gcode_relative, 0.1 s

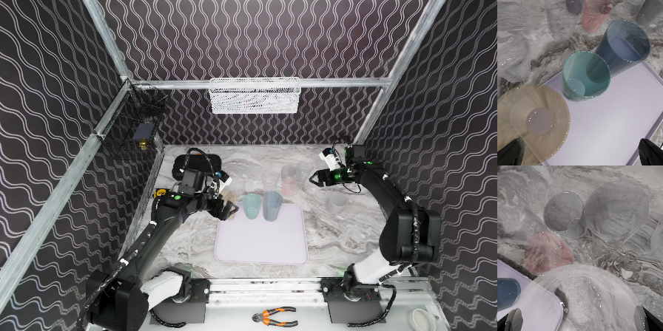R 392 -241 163, 45 45 -77, 38 -88 -29, 84. L 260 140 195, 35 -62 -70, -68 -69 27, 93. Camera -123 58 881, 63 0 -77, -1 -100 -1

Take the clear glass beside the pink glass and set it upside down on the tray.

T1 G91 G1 X-1.2 Y8.2 Z9.1 A3.5 B0.5 C-0.5 S79.6
T2 G91 G1 X1.6 Y-4.8 Z5.5 A-3.1 B1.4 C1.0 S94.0
